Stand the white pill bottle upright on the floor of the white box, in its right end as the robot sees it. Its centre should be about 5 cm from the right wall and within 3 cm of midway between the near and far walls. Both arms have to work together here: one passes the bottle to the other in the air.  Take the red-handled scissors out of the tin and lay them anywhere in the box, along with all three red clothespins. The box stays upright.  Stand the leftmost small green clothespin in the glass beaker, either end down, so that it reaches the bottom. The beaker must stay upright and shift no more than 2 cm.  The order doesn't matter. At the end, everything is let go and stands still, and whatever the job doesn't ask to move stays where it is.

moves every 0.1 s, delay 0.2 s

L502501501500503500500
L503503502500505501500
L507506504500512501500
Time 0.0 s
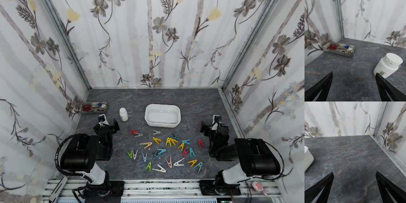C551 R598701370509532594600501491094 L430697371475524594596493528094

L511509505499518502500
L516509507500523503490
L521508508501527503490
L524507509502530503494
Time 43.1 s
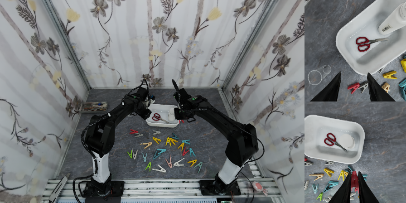C551 R544685369495594534600502509016 L492695380524592530573503432057

R471506517497503497490 L477501474498523499500
R471506517497502497490 L477501474498523499500
R471507517497502497490 L477501472497523499500
R473510515496502496490 L476502471497523499500
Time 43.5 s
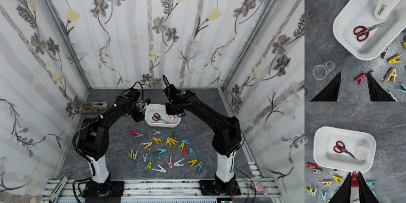C551 R532685378494594535600503508016 L483695375527593525559504420057

R473513515496503496490 L476502470496523499500
R475515514496502496490 L477503469496522499500
R482528508495502495490 L482510471496523498500
R490539503495502495490 L487518473496523498500
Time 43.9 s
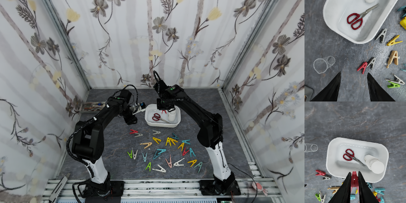C551 R519685387493593536600504508016 L474695370529594519543505410057

R496544500494502494490 L491522477496523498500
R498547500496502496490 L497524482496518498500
R499547501498502497490 L501524487496513497500
R501544500499501498490 L503526489495509496500
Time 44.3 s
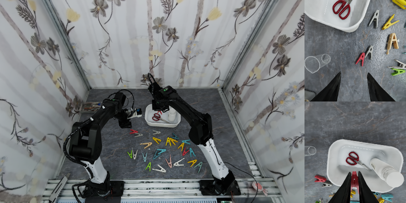C551 R514696389496595532600502506016 L468699364530595512523505403057

R499532501 L504526492495506496500
R498517503 L504520493496504496500
R498512503 L504514494496503496500
R499511502 L504510493496502496500
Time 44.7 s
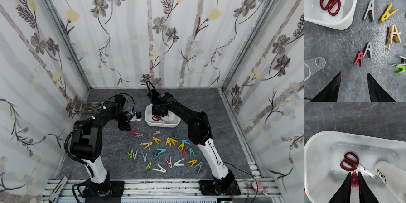C551 R515708388498596529600500506016 L467704363530595509517504401057

R500512500 L504509493496501496500
R501511499 L503509492495501496500
R502511498 L503510492495501496500
R503512497 L503509492495501497500
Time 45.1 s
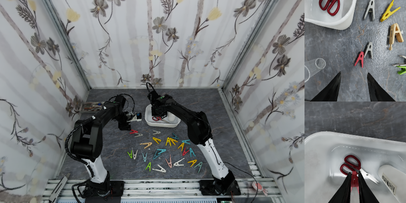C551 R514712390497595531600502506016 L468705363530595509515505401057

R503512496 L502506494497500498500
R502510497 L502502497
R502507497500501498519
R503506496499501498519
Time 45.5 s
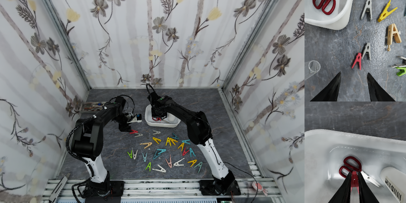C551 R514714390496595531600502506016 L468707362533594506515501401057

R503506496499501497516
R504506496
R504506496
R504506496
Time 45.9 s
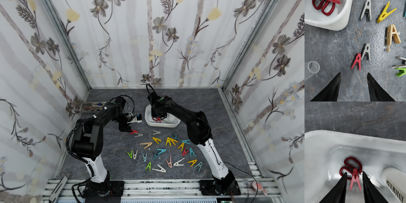C551 R513714390496595532600502505033 L469707362533594506515501401057

R504506496
R504506496
R504505496
R503505496
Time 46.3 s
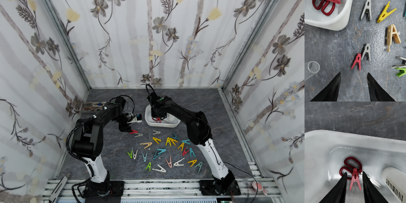C551 R514714390497595532600501505033 L469707362533594506515501401057

R502504497
R501503499
R500502499
R500502500
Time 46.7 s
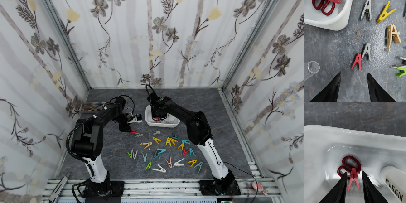C551 R514715389499595531600500505033 L469707362533594506515501401057

hold
hold
hold
hold
hold
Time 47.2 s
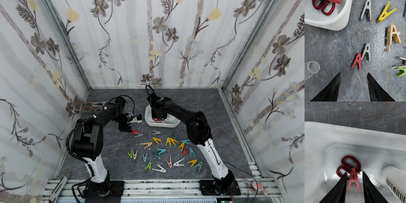C551 R515716389499595531600500505033 L469707362533594506515501401057

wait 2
R499499500500500501506 L500506499500502500490
R499499500500500501506 L501513498499503500490
L502523498499503500494
L502529499499503500500
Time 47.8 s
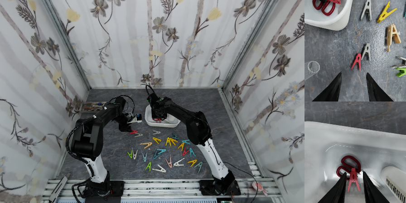C551 R515716389499595531600500505037 L469708362533594506515501401050

L502529500499503500500
L501527501
L501522503
L501520503
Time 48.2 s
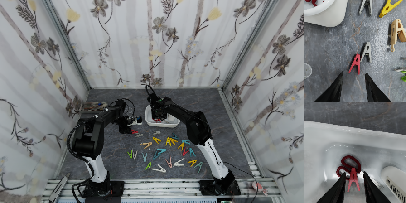C551 R515716389499595531600500505039 L469713361533594505514500401047

R500491500 L501518501
R500483500 L500517499
R500468500500501501500 L500514499
R499453501500503501500 L500512499
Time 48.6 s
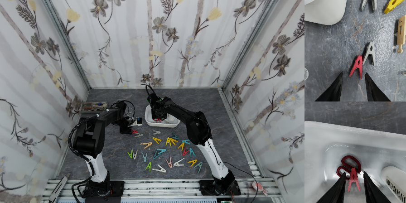C551 R515716389499595530600499505039 L469716361534594506514502401047

R500446502500504501500 L500511498498502500500
R508455488498507500500 L500511498497502500500
R519471473494508498500 L500511498497502501500
R524480465492509496500 L500509498
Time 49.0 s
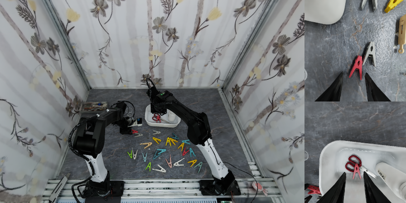C551 R512701391496594534600504502039 L469717361534594506514502401047

R524476462495509499500 L500504499499501500460
R521471462500509502500 L500500501500501500460
R522476459501509503500 L500500501500500500473
R512479475504507504500 L500500500500500500486
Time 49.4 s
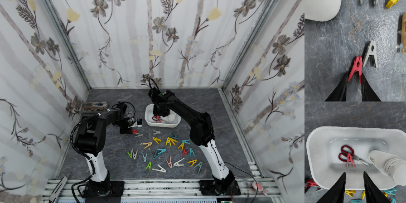C551 R521700378504597523600497493039 L469719361534594504512500401015

R511484478504507504500 L500500500500500500486
R513488476504508504500 L500500500500500500486
R519490467502508503500
R513485476503507503500
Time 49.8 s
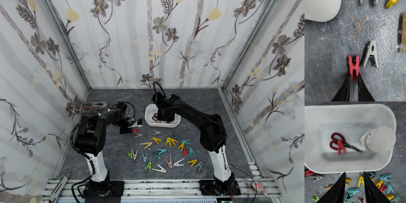C551 R526698369505597522599498487039 L469719361534594505512500401015

R511483477504507504500
R513487475504508504500
R520492465502508502500
R515489474502507502500
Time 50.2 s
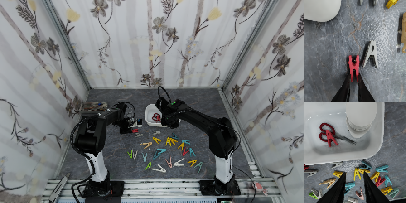C551 R531698359505598521598499480039 L469719361534594505512500401015

R514488475503507503500 L500499500
R516491473503508503500 L500498500
R522494464501509502500 L500497500
R516491473501507502500 L500497500
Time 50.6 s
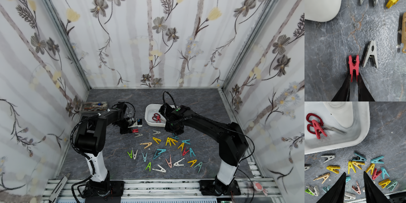C551 R537698349506598520596499473039 L469719361534594505512501401015

R516491474502508502500 L500493500
R518494470501508501500 L500490500
R523496462499509501500 L500487500
R518493472500507501500 L500487501
